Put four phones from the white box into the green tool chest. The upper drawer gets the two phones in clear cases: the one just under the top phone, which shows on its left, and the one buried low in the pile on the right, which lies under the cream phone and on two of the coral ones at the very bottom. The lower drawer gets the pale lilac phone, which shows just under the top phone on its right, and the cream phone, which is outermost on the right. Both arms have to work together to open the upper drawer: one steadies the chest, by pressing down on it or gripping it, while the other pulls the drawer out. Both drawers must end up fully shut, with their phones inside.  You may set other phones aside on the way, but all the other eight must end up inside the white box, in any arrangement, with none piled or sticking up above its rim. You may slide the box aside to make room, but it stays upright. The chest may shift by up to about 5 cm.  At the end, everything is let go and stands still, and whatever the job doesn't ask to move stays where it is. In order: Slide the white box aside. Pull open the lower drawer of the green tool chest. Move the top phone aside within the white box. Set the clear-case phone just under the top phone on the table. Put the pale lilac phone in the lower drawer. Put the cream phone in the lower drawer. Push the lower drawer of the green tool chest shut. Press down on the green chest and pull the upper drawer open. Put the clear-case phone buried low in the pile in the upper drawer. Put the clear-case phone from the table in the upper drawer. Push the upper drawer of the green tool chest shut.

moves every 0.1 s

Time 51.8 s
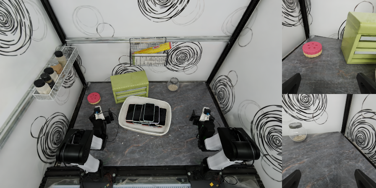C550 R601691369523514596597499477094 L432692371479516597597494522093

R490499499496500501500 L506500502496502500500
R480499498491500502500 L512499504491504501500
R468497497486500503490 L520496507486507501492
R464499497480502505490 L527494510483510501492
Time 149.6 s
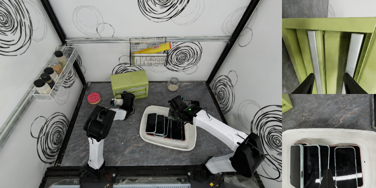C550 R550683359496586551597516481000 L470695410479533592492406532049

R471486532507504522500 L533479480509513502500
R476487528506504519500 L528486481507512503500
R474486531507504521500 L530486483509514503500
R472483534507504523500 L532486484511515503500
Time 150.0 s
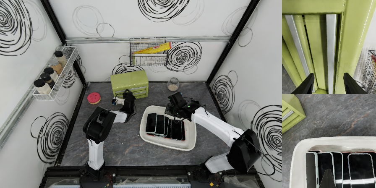C550 R544680367485582555592532478000 L475687408486520597496402520049

R476485530507504520500 L529493484508513503500
R474483533507504522500 L526495487510512503507
R472481534508504524500 L523498491513511503507
R476482530507504520500 L520507491509509503500
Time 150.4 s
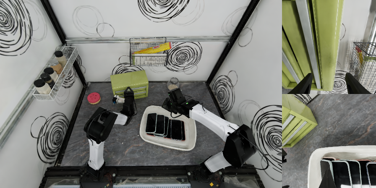C550 R539678376474576560584549475000 L479679408491503600497400503055

R474480533508504522500 L517518494510508504520
R472478535509505523500 L514519496512507504520
R477480531508504520500 L514519495509507504511
R476479534508504522500 L514516495508506503520
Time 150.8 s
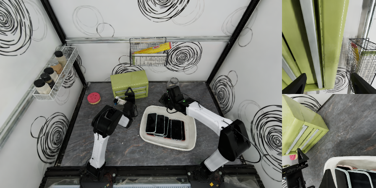C550 R533675384465568564573563474000 L480682408494490599500401490079

R474477536508504524500 L512507496509506502520
R477478533508504521500 L511507497507506502511
R475478535508504522500 L512512497502506502500
R473477536508505523500 L513511496500506502500
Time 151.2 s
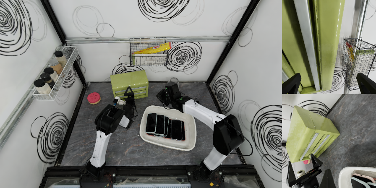C550 R527672393458559569560575473000 L479681409494481598500402481093

R476477534507504521500 L515510496499506502500
R475478536507504521500 L515512496498506502500
R474478537506505522500 L514515496497506502500
R476479536506505521500 L513514496496505502500
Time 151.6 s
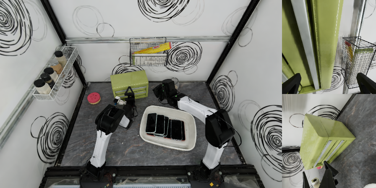C550 R521669404453549573545585472000 L480681409496480598500402480093

R475481536505505522500 L509511497497504501500
R474481536504505522500 L506508497497502501500
R473481536504504522500 L505508497497502501500
R472482537504504521500 L503507498
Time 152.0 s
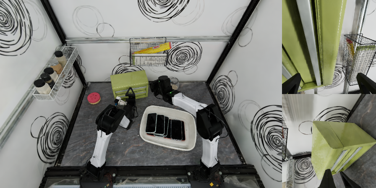C550 R514667415450539577527592471000 L482683408498481598501402481093

R474485534503503519500 L501506499
R475487531503503518500 L499504500
R479489526503502515500 L500503501
R482493520502501511500 L500503501
